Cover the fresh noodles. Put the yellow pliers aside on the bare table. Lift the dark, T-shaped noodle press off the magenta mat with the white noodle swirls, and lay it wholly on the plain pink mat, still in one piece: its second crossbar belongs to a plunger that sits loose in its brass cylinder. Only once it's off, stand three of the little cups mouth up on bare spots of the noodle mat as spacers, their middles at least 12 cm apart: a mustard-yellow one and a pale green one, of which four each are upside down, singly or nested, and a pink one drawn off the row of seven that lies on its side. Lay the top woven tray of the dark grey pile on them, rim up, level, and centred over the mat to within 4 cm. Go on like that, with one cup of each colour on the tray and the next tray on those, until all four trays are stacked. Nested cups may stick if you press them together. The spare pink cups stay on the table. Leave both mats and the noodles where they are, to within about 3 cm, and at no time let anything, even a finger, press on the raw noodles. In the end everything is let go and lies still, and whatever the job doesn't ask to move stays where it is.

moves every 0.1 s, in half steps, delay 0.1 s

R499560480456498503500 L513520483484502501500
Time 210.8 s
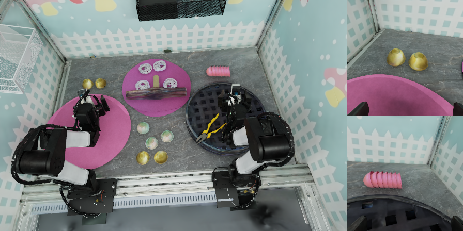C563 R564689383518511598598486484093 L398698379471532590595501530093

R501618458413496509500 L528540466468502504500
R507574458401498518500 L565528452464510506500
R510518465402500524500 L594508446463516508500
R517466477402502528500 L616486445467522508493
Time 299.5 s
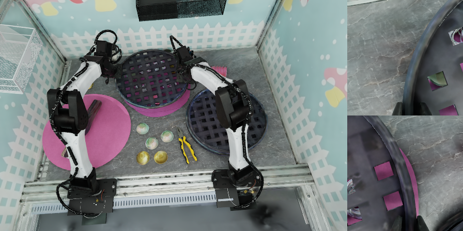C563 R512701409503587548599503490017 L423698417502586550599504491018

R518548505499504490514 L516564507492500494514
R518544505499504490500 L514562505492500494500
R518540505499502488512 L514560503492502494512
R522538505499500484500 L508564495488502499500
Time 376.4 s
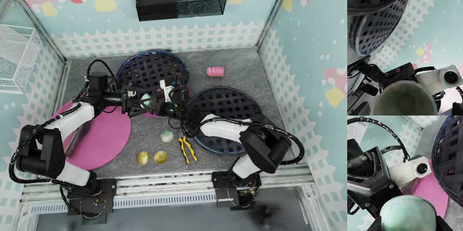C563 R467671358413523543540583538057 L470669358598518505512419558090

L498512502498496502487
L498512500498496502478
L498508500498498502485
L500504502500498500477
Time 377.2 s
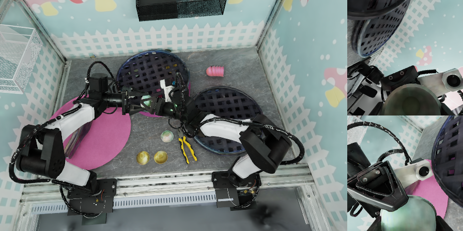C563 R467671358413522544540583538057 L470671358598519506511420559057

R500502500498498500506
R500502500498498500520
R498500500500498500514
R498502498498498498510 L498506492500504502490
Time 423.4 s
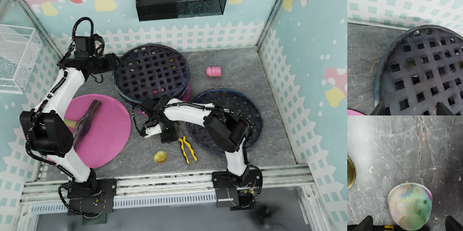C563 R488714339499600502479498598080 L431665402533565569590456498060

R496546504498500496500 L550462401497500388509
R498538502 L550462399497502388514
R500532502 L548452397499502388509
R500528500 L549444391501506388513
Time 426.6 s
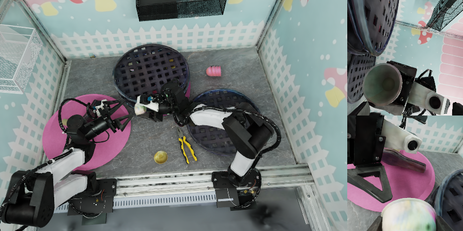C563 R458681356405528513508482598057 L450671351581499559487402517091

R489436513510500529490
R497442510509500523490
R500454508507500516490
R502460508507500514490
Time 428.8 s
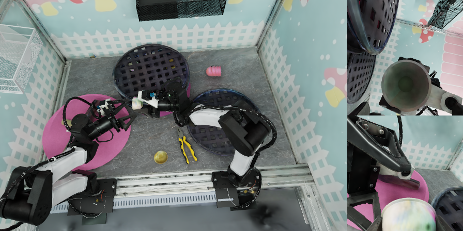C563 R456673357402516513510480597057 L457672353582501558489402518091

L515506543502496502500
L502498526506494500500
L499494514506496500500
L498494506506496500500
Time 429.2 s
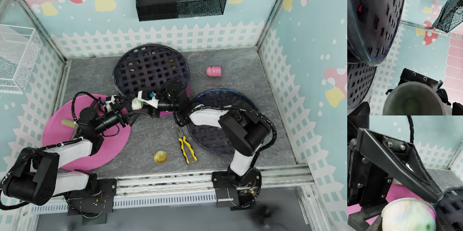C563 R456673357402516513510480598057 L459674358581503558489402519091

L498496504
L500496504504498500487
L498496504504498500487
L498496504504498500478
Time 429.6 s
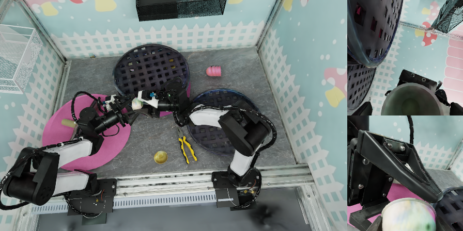C563 R456673357402516513510480598057 L459673358581502559489402518079

L498498504502500500484
L500500502502500500477
L500502502500500500485
L502500498500500500491
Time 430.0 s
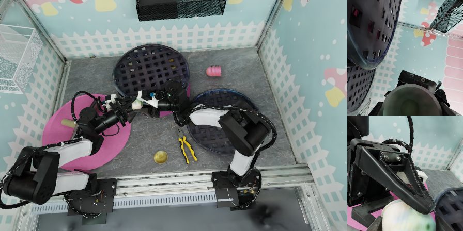C563 R456673357402516513510480597057 L459673359581502559489402517058

L500500500500500500492
R500502500500500500514 L500502500500500500492
R500502500500500500506
R500500500500500500520
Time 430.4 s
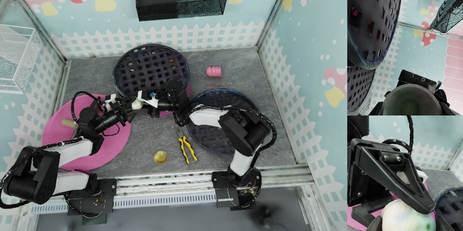C563 R456673357402516513510480597066 L459673359581501559489402517057

R500500500500500500514
R500500498500498500509
R500502496
R519498489496496500500 L502510494496504502490
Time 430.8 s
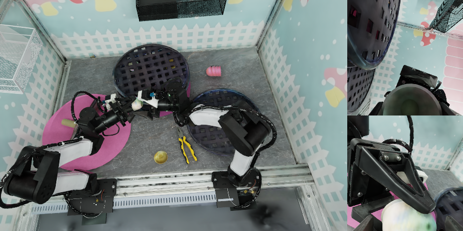C563 R456673357402516513510480597079 L459673359581501559489402517057

R537494486492496502500 L507516488494508504490
R576492501478502505500 L486548499485502519490
R607494515466510506500 L463580512476496533490
R626500542449520507488 L477544545491502556490
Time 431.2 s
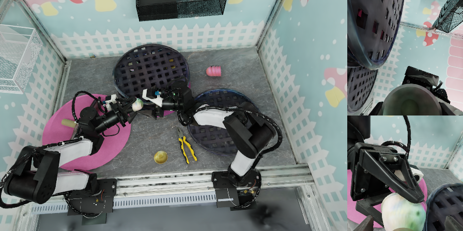C563 R466671360402515516514485598079 L457678360580509560495402521057

R629508558439526508488 L506494570508510573490
R628516566431528510486 L512474599518518591490
R626524568427530512492 L495504612516516603490
R624528566423530513487 L469562618503510614490
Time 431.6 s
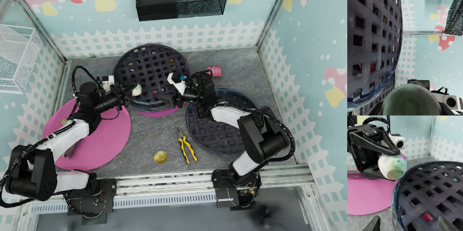C563 R488671375407516532534512593061 L458665379575526561530405503057

R622528564423530515491 L457588614495508620490
R620526566425530515487 L451580611496508622490
R618522573427532518491 L447564611502510622490
R615526577427532518487 L451548615507510619490
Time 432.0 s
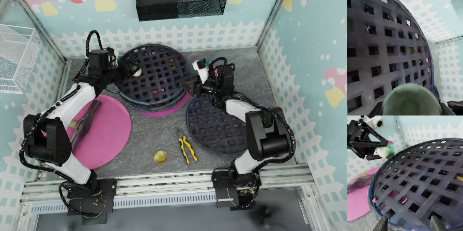C563 R510672389414521546551542575044 L453670405551558564576435498057

R615538577425532517492 L457540618511512615490
R616550575427532518491 L450542589508508601490
R616556575429532518494 L440548562505506586490
R610576569431532518495 L439552522496502566490
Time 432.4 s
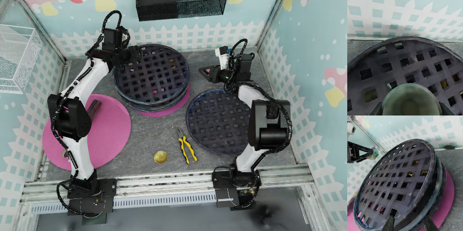C563 R532674405423530557560565547031 L449672424523568569597479488057

R606592565431532520500 L447544507495500548490
R600606560433530520500 L464532496494500530490
R598612560435530518500 L478522493495500518490
R589600556445526515500 L489522491493498512490
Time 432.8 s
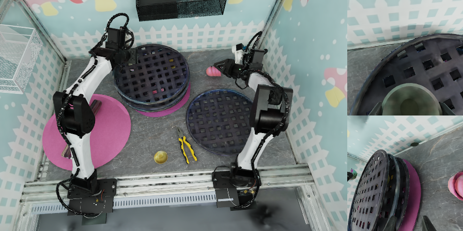C563 R548685416430540559560578519029 L445675426512571570599496487057

R579588549453524513500 L491522491492498507490
R556566534465518510500 L493522492492498505490
R541552525473512508500 L493522490492498503490
R519538509482508507500 L497520492492498502490
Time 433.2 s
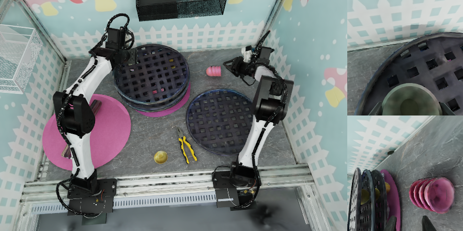C563 R561695426436548559557582495029 L444675426509571570599499487057

R508530500486504505500 L496518494494498502490
R502526494488502505500 L498516496
R500526494490502503500 L498510496
R500524496492500503500 L500506498
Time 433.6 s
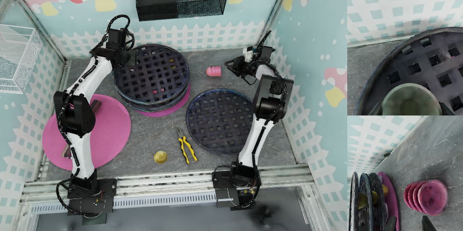C563 R562696427436549559556582493029 L443677425508573568599500488057

R500524496492500503500
R500522496494500504500
R500514496
R500504498
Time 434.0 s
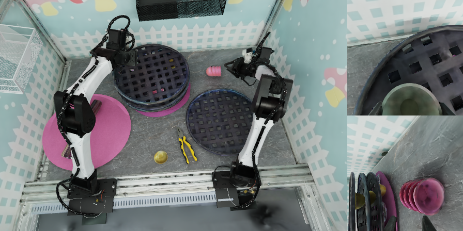C563 R562699427436550558556582490029 L443678425508573567599500488057

hold
L500496502
L500496502
L500496502
L500496500
L500496500
L500496502
L500492502
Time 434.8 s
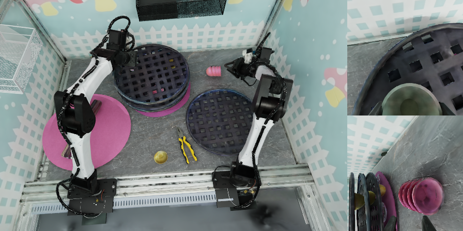C563 R562699427436550558555583490029 L443679425508574567599500488057

L502492502
L502492502
L500492502
L500492502
L500494502
L502494500
L502494500
L502494500
R494508508500496498500 L500506502
R487518515500492498500 L502520502
R478528527500490498500 L502528500498500500490
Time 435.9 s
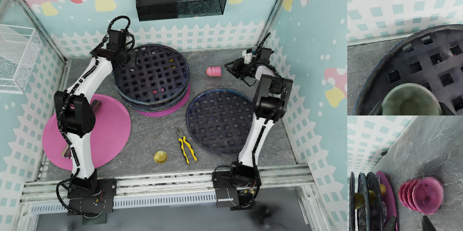C563 R562700427435550557555583490029 L443678426508573568599500488057

R472530534502490498500 L500538496
R466522528502490498500 L498534494
R461512522502490498500 L498534494494500500490
R473498516504492498500 L500524494
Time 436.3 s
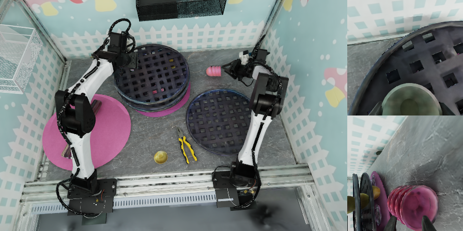C563 R559707430433551554555583489029 L443683425508574567599500488057

R485490513506496498500 L502514496
R493488510506498498500 L502512496498502500514
R493490510 L500514496498502500507
R494490508504498498487 L500514496498502500519
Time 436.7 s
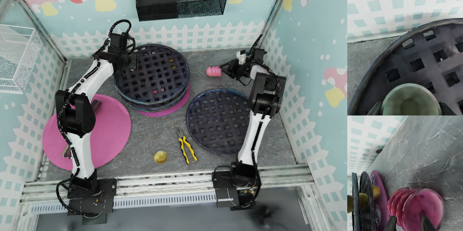C563 R558707431433551554555583491029 L443683425508573568599500488067

R494492508502498498487 L502514494496502500512
R491494509502498498488 L501514490494502502508
R489496511502498498494 L499514486492502502500
R488504507 L499496482492502503500
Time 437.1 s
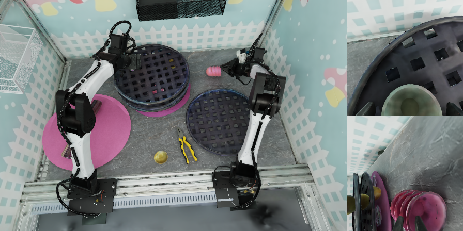C563 R557705432433550555556583493012 L443684425508574567599500488078

R488512505 L499476478492504503500
R492512505498500500488 L511446457494512504500
R496508506498502500488 L520412441500520502500
R500504506 L534416398498530504500
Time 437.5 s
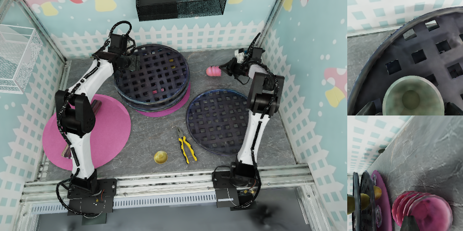C563 R556706432432550554555583493001 L443684422507577563599501487078

R500506504 L547430363496538506500
R498508500498500498500 L554468335487544509500
R496510496496498498500 L555494331483546511500
R508506493 L552510335481546513500
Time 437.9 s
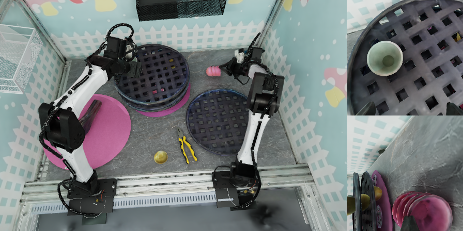C563 R556706433432550554555583493001 L451673399518579559595503467078

R521502487492498500500 L548514335483546513500
R537482490494500500500 L546512337483544513500
R546464495 L544510336485544511500
R550454499502500500500 L548510343487542509500
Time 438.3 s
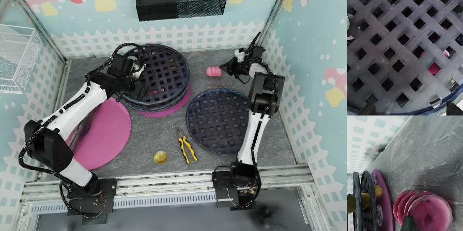C563 R558704433432551553556583492001 L460675374526584548584505446078

R542456499502500498500 L548512345487542509500
R521478491 L551526353490540507500
R505492488 L551538359490540505500
R501498488 L544564364490536507500
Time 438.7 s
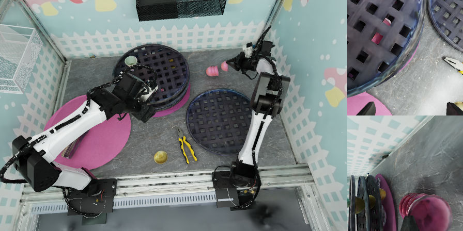C563 R564698434433550555556582493001 L470679349533587537569505428078

R501498490 L544578374490532505500
R502496492 L539590380490530505500
R502496492 L537592386490528503500
R500496494 L532584400492524503500
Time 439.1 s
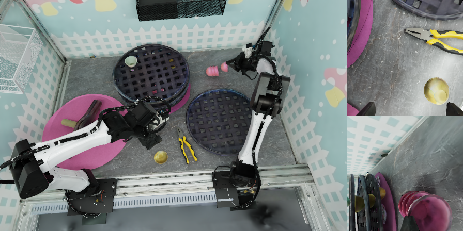C563 R563699433433551553556582492001 L477695327533591523552502415078

R500494496 L528572412494522504500
R500494498 L522552437496514502500
R500494500 L513544453496510504500
R502492502 L505530476496504504500
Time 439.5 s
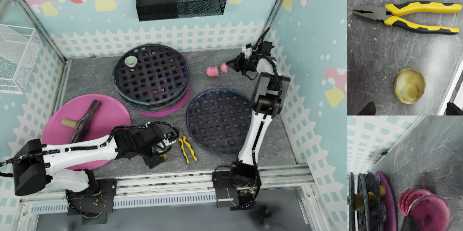C563 R563699432432551553556582492001 L481704313535593516541500409078

R502494502 L499518490
R502494502 L496510498
R502494500 L494510498
R502496500 L492510498
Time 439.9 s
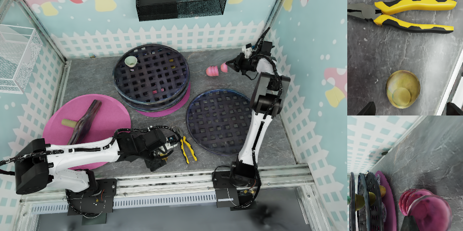C563 R563699432432551553556582492001 L482705313535592516540500408078

R502496500 L492510496498498506500
R502496500 L492510496498498506500
R502496500 L492508496
R500496500 L492506498
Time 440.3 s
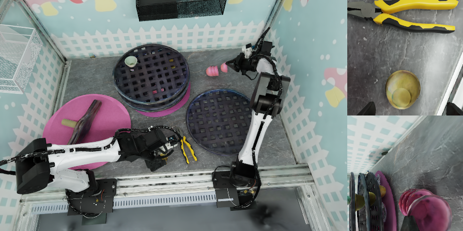C563 R563699432432551553556582492001 L481706313534593515541500409078

R502496500 L494504498
R500496500 L494502498
hold
R500496500
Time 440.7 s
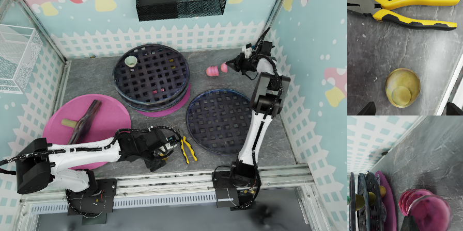C563 R563699432432551553556582492001 L480707312533593515541500409078

hold
hold
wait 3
R495502476497494484500 L511512513502498494500
R493508449494488468500 L520526525505496490500
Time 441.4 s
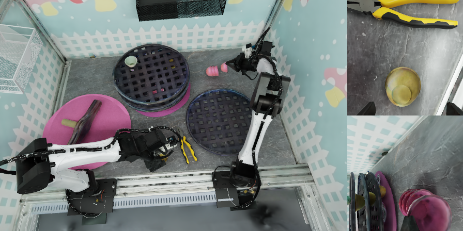C563 R563698432432551553557582493001 L480707312532593515541500409078

R477486422493480449500 L516546527502494492500
R466468406496474438500 L510558525502494494500
R434450398498470432500 L509548521502496496500
R414448393498468432500 L511536515502498494500
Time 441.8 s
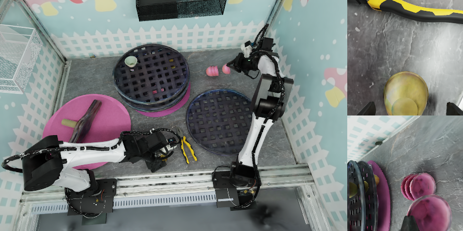C563 R559689422442565548575566502001 L479717314530594515543500410078

R400460394498470436500 L513520513502498492500
R400474398496476442500 L509514511502498494500
R404486402493480443500 L507508510
R406488406495484446500 L505506508
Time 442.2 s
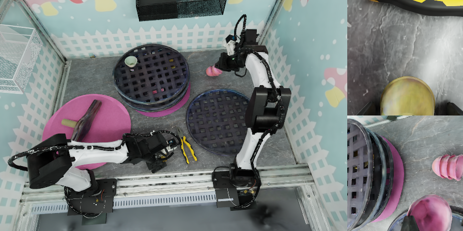C563 R541677408452575544587545519001 L480720314532594515543500410078

R409482412499484444500 L502506508
R411478416501486444500 L500506506
R406474432508486442500 L500506506
R401468446516486443500 L500506506
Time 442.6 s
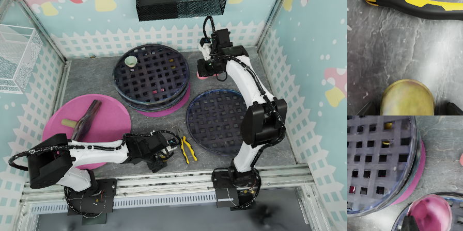C563 R518669392465584541591519537001 L481720314533593516543500410078

R388480463523484445500 L500506506500498500491
R381502475527482446500 L498506504500500502491
R378542488526482443500 L496506502500500502482
R378576502522482441500 L494506500500500504487
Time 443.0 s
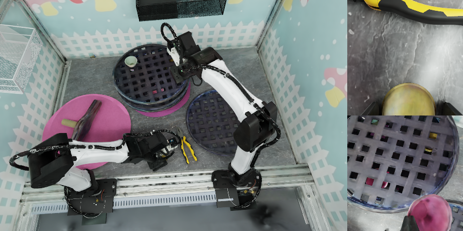C563 R494662384474583550584494554001 L482720315534593516544500410064

R389586509519484445500 L494506500498500504481
R401576512521484451500 L492506498498500504487
R429552514520490463500 L482510493495500510489
R447536517518494473500 L471514488493500514489
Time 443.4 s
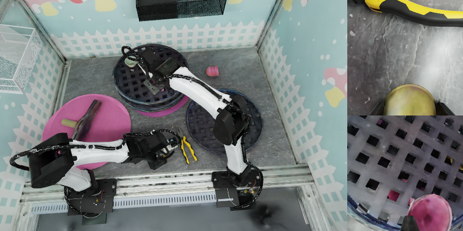C563 R474673382484583553573474564001 L482720315534593516544500410057

R475526518513500481500 L467492486493500518489
R491522519509502485500 L465468484491500517490
R501524514505504486500 L475430488493500512490
R499524512505504486500 L494392498500502502490
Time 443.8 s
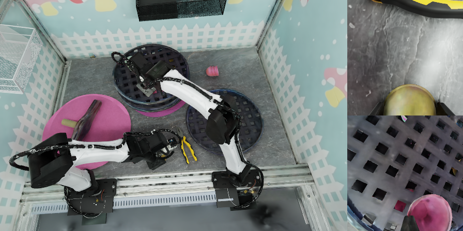C563 R471673383485582556570469564001 L478719314526596513544500410057

R499526512503504488500 L518380507505502488490
R499528512503504488500 L529386512507502484490
R500528506501502488500 L516426505505502488490
R500520502500502492500 L508456500502502494490
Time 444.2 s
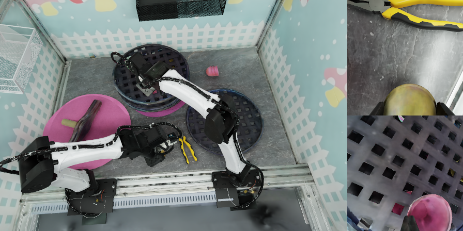C563 R471676384489582557570466563001 L480705315530594515544500410057

R500506500 L506468500502502494490
R500496500 L512466503502502492490
R502496500 L516464505505502490490
L518464505505502488490
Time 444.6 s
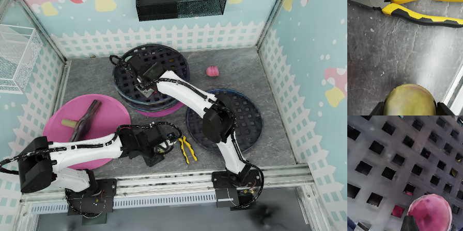C563 R471676385490581558570464562001 L479705315528595514544500410057

R502502498 L518466505505502488490
L512476503504502492490
L508488500
hold
